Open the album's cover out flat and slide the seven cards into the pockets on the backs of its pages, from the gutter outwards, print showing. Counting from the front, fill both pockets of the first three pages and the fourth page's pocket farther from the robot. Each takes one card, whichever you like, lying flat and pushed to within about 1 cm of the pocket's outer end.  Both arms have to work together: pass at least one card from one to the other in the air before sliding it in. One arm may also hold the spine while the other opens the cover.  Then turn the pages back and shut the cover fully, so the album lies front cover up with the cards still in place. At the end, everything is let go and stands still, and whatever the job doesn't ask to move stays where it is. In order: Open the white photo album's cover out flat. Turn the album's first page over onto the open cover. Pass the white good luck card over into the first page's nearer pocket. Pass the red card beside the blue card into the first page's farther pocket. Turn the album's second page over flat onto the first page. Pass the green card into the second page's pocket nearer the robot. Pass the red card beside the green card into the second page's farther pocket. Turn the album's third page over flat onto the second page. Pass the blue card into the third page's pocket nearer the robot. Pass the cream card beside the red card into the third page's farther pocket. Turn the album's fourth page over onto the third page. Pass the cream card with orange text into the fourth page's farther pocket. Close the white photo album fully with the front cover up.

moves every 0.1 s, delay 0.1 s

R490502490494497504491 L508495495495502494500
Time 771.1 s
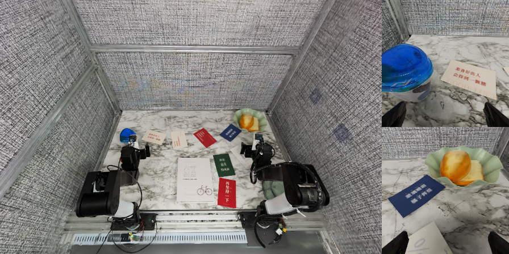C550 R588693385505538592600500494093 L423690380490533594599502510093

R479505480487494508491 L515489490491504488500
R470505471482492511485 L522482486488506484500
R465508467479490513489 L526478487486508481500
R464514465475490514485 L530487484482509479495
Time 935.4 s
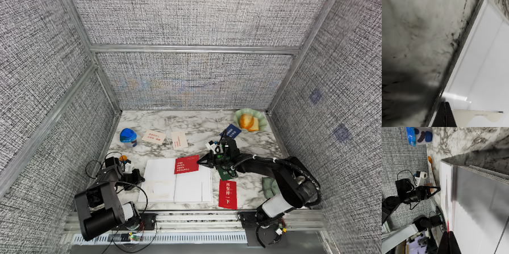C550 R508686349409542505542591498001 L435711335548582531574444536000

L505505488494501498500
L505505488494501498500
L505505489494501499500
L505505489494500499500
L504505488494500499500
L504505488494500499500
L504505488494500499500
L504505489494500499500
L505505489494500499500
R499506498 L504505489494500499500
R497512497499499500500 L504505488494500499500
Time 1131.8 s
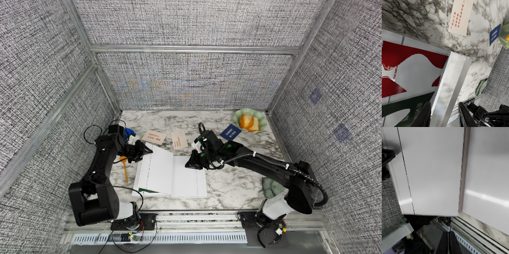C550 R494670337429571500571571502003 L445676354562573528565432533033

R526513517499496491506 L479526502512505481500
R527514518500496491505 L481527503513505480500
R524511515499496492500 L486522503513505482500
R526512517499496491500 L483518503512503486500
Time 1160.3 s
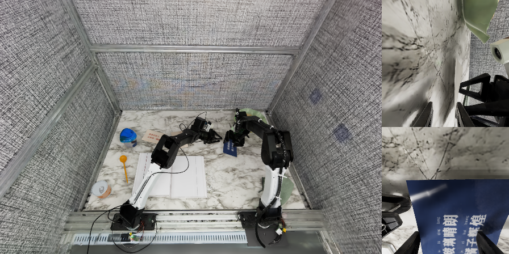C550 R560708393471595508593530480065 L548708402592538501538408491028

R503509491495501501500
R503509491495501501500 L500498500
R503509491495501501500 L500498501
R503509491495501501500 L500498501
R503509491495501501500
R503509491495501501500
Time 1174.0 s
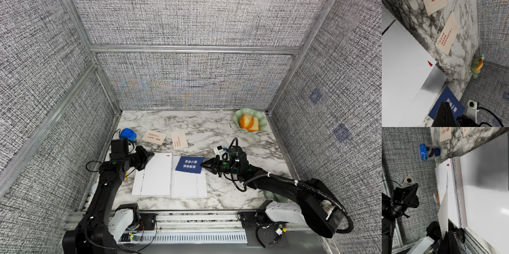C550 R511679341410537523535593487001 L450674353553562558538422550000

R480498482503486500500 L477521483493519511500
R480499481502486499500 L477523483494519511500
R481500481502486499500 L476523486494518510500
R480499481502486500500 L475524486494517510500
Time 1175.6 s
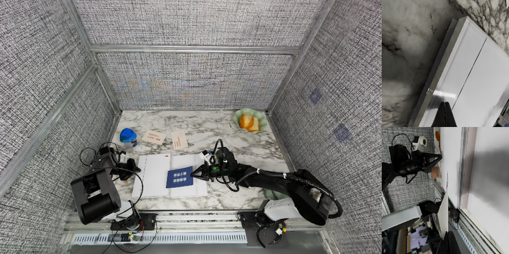C550 R499681329408539498539592501001 L429704345548582531571443541000

R500507500 L499513496497500499500
R500508500 L499509495497500499500
R501510499 L500508494496500499500
R502512498 L500508493495499499500
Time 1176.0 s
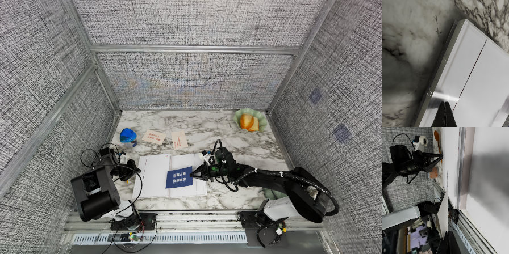C550 R498682329408539497539592501001 L428706346548582532571443541000

R502513498 L500509492494499499500
R502510498 L501509493494499499500
R502507498 L501508493495499499500
R502504498 L501508493495499499500
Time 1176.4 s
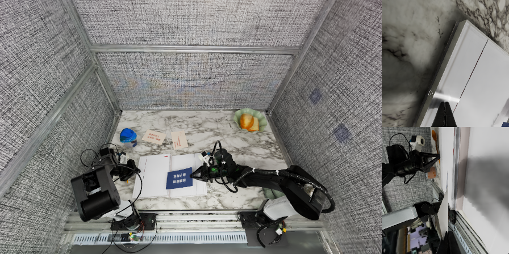C550 R498685329408539497539592501001 L428707346547582532572443541000

R502504498 L502507493495499498500
R503505497 L502507493495499498500
R502504498 L502506493495499498500
R501502499 L502504494496499499500
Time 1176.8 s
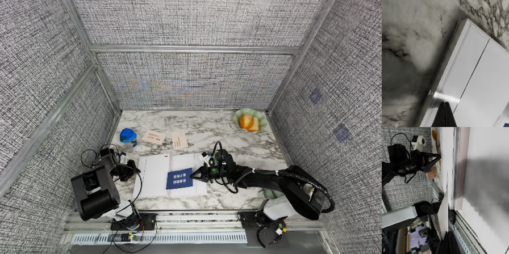C550 R499685329408539497539592501001 L428707345547583531571444541000

L501504495496500499500
L501504495497500499500
L501504495497500499500
L502503496
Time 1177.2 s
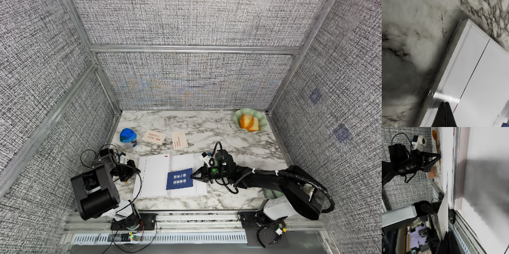C550 R499685329408538497538592502001 L428707345548582532570443542000

L502503496
L502503496
L502503496
L502503496
L502503496
L501503496
R498507500499498499500 L500504496
R495513499498496499500 L499505496498500501500
R496515499498496499500 L500504496
R497510500500497501500 L500504496
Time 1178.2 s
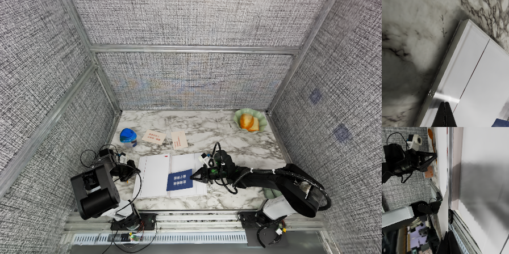C550 R499689329409540495540592499001 L428707345548581532569442543000

R497504500501498502500 L500505496497501502500
R497502500 L500505496497501502500
R497501500 L499505496497500502500
R495501500 L499505496497500502500
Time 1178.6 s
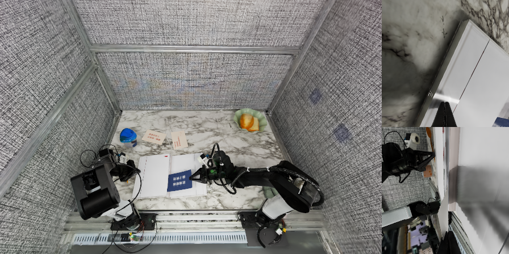C550 R498690329408539495539592500001 L428707345548581532569442543000

R493501500 L499505496497500502500
R491501500 L499505496498500502500
R492500501 L499504496
R491500502 L499505496498501502500
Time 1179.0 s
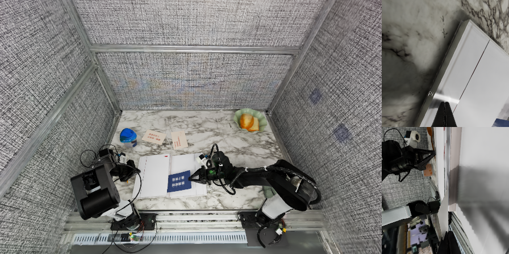C550 R496691328408538494538592501001 L428707345548581532569442543000

R490499503 L499505496498501502500
R490499503 L499505496498501502500
R489499502 L499505496498501502500
R488498502 L500505496497501502500
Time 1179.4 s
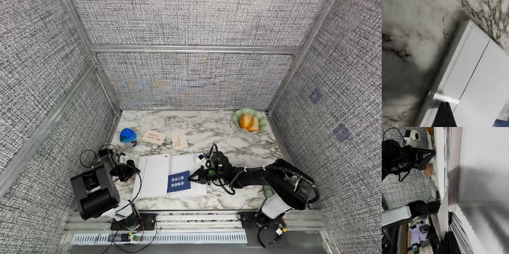C550 R496691328408538493538592501001 L428707345548581532569442543000

R488498502 L500505495497501502500
R489498502 L500505495497501501500
R490498502 L501505495497501501500
R491498502 L502505495497501501500
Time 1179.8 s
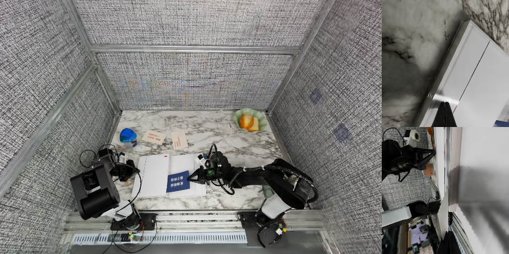C550 R495691328408538493538592501001 L427707346547582533569442543000

R491498502 L502505495497501501500
R492498503 L502505494497501501500
R492498503 L502505494497501501500
R492498503 L502505494497501501500
R492498502 L502505494497501501500
R492498502 L502505494497501501500
R492498502 L502505494497501501500
R492498503 L502505495497501501500
R492498503 L502505494497501501500
R497499501 L502505494497501501500
R502501500 L502505494497501501500
R505500500 L502505494497501501500
R507500500 L502505495497501501500
R511499501 L502505494497501501500
R514497500 L502505494497501501500
R516495500 L501505495497501501500
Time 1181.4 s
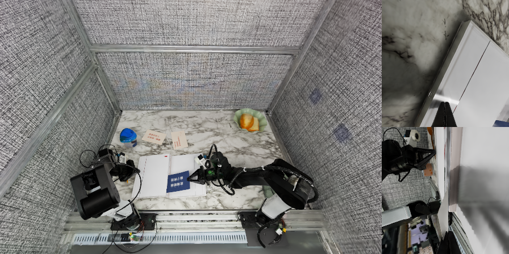C550 R495691328408538494538592501001 L427707345548581533569442543000

R516494501 L500504496498501502500
R513493501
R509488501
R506482501 L501497503
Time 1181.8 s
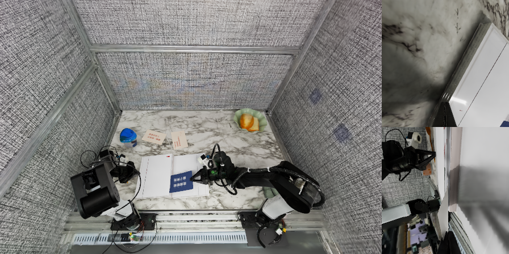C550 R499691328408539494539592501001 L427710343546584529570446546000

R504483501 L501495505
R502485502 L501495505503501499500
R499486503 L501495505
R499486504501499503500 L501495505
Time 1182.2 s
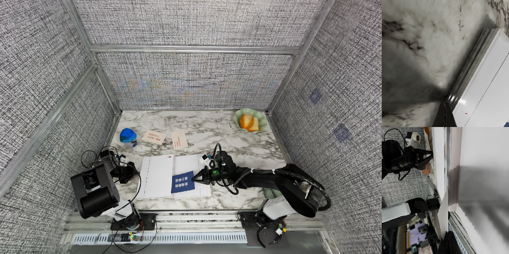C550 R501690327409541493541591500001 L427710343546584528571446546000

R499486504501499503500 L501495505
R498486504501499503500 L501495504
R498486503501499503500 L500496504
R497488503501499503500 L499496504
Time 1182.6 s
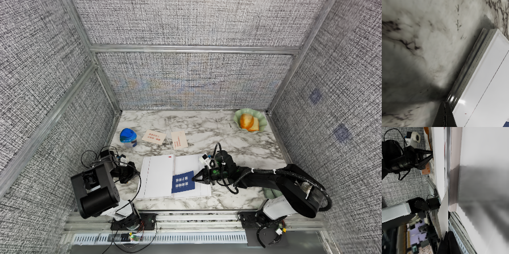C550 R501689327409541493541591499001 L427710343547584528570445545000

R497489503502499503500 L499497503
R497490502502499503500 L499497502
R497491502503499503500
R497492502503499503500
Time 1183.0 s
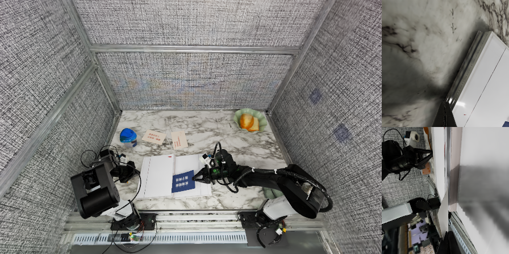C550 R501689328409541492542591498001 L427709344547583529571444544000

R497492502503499503500
R497492502503499503500
R497493501503499503500
R497493501503500503500
R498494501503500503500
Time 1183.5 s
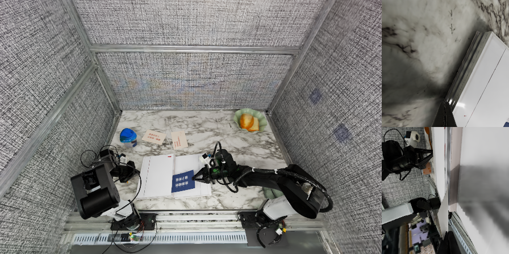C550 R501688328409541492541591498001 L427709344547583530571444544000

R498495501503500503500
R498497501502500502500
hold
hold
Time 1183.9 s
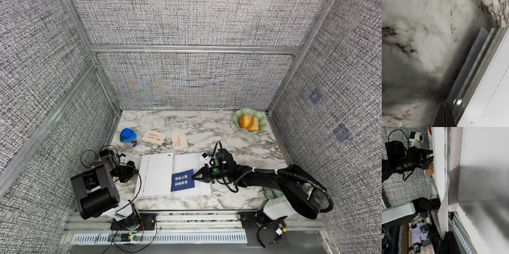C550 R500687328408539493539592500001 L427709344547583530571444544000

hold
hold
R501502499
R501503499
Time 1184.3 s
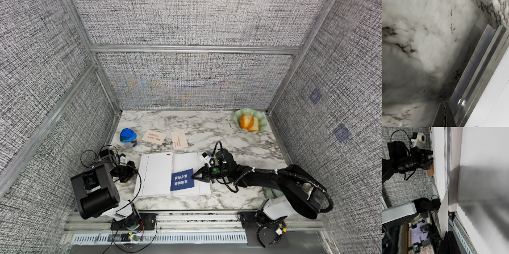C550 R500686329408538493538592500001 L427709344547583530571444544000

R501503499
R501503499
R501503499
R501504500 L494499500
R500505500500500500500 L488497500
R500506500 L484487500
R499508500 L483480498
